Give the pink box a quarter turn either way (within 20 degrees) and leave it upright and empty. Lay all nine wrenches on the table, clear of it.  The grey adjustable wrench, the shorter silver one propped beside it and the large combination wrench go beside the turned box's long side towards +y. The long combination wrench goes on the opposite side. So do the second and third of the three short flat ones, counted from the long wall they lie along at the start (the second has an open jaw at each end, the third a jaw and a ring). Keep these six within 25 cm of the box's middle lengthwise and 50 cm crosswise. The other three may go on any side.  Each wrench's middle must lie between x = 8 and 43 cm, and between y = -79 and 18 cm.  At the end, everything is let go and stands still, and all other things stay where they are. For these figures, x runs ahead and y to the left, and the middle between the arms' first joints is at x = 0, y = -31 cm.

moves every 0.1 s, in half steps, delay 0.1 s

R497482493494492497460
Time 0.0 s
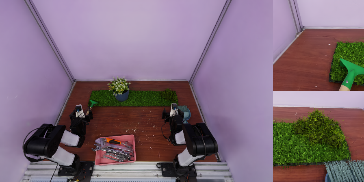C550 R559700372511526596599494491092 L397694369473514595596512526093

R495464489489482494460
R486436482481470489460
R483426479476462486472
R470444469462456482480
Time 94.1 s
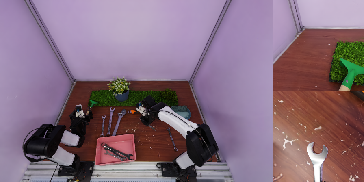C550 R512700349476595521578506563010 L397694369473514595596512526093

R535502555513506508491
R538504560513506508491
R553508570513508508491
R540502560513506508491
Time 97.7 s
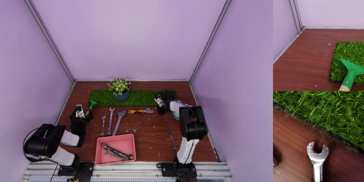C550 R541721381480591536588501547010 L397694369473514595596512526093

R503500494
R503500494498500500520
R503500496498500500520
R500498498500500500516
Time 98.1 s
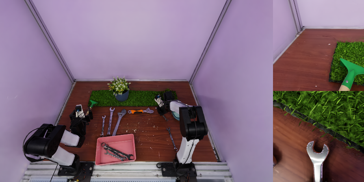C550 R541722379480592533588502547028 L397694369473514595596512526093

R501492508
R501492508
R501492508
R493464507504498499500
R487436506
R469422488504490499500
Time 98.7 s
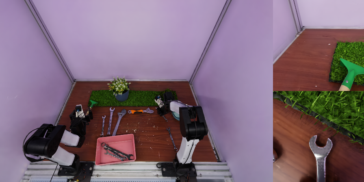C550 R542722378482593531589502546028 L397694369473514595596512526093

R449412477506484499500
R432414466508478499500
R445438478508484501500
R447446472506484501500
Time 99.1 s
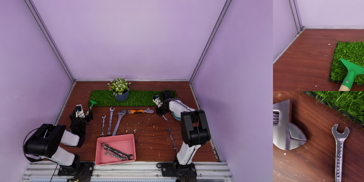C550 R535712372481594529585500553028 L397694369473514595596512526093

R446450466504484501500
R436444454504480501500
R444450468506484503500
R447452464504484503500
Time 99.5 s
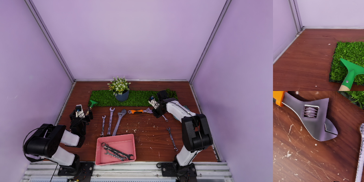C550 R528707365480594527579500561028 L397694369473514595596512526093

R445456458502486502500
R437450449502482500500
R445452464506486503500
R447450464506488503500
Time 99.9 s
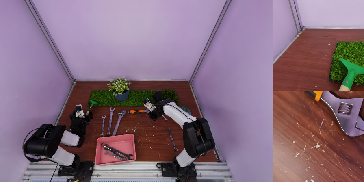C550 R521704357480595522574500568028 L397694369473514595596512526093

R445448464504488503500
R434440454504484503500
R444444470505486507500
R444444468507488507500
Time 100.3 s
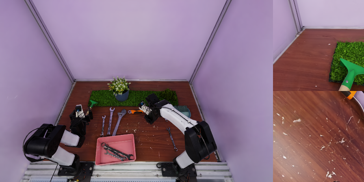C550 R514700349480596519568499574028 L397694369473514595596512526093

R441448461505488505500
R428446449503484505500
R440450465505488507500
R444456466505490509500
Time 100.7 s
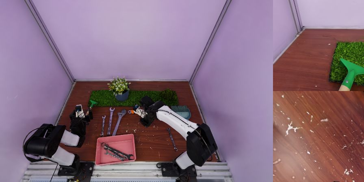C550 R507696341481597515561500579028 L397694369473514595596512526093

R439460457505490507500
R427460447505488507500
R437460461507490509500
R440464465505494511500
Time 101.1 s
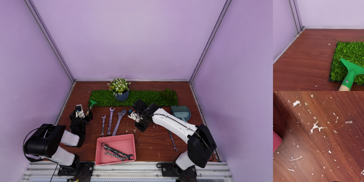C550 R499695333481597513555500584028 L397694369473514595596512526093

R437468461505494509500
R424468449505492509500
R433472460503492508500
R437478461501494508500
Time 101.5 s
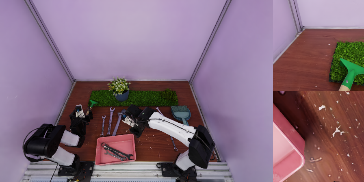C550 R492693325480597512550500587028 L397694369473514595596512526093

R435484458499494506500
R423486447499490504500
R434484456501492506500
R435484458501494506500
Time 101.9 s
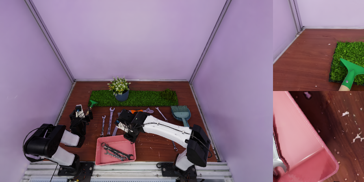C550 R484693317481598510545500589028 L397694369473514595596512526093

R436486454501494506500
R421486446499492506500
R434488456499492506500
R438506465499494506500
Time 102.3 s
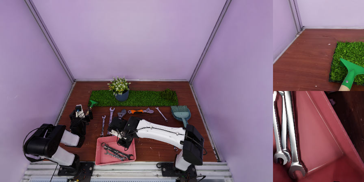C550 R476693309482598508540500592028 L397694369473514595596512526093

R438524467499496506500
R430534466499494508500
R436524471501494510500
R443522486502498512500
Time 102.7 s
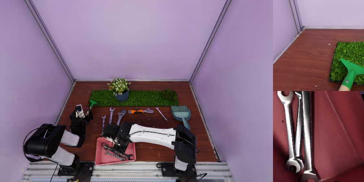C550 R472700305485599506537500593028 L397694369473514595596512526093

R454522497502500514500
R460530498502500512500
R466534497501500508500
R466528497501498508500
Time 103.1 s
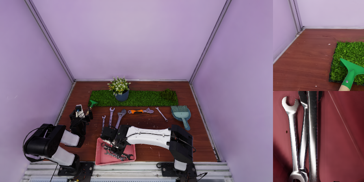C550 R469704305483598507538500592028 L397694369473514595596512526093

R466520497501498508500
R470518496501498508500
R473518494501498508500
R473520494501498508500
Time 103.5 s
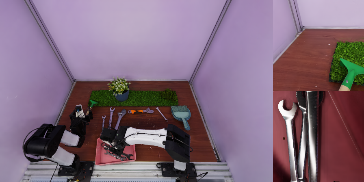C550 R468707305482598507538500592028 L397694369473514595596512526093

R473520494501498508500
R475514494501498508500
R477508493501498506500
R477502493501498506500
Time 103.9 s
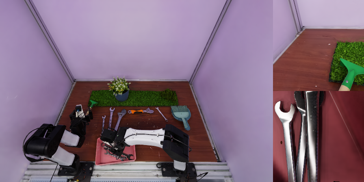C550 R467709306482598507538501592028 L397694369473514595596512526093

R477500493501498506500
R477500493499498506500
R477500493501498506500
R479498495499498506500
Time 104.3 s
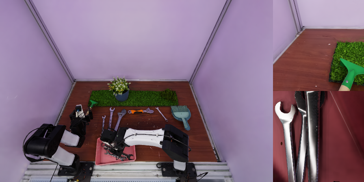C550 R466710305482598507538500593028 L397694369473514595596512526093

R482494497499500506500
R488492500
R490492501
R494494499
